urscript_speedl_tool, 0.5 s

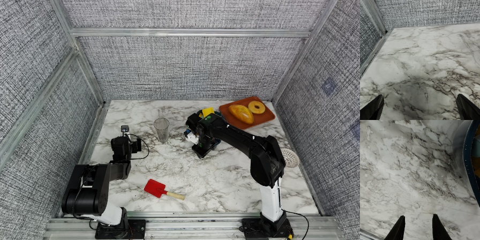R 114 790 429, 0 100 0, 71 0 71, 34. L -264 788 516, -15 42 90, 99 11 12, 91. Camera 883, 1 78 63, 100 -1 0

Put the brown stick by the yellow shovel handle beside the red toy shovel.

speedl(in_tool([0.042, 0.148, -0.071, -0.03, 0.11, 0.26]), a=5) # right
rq_move(159) # right
speedl(in_tool([0.000, 0.000, 0.000, 0.00, 0.00, 0.00]), a=5) # left
rq_move(0) # left
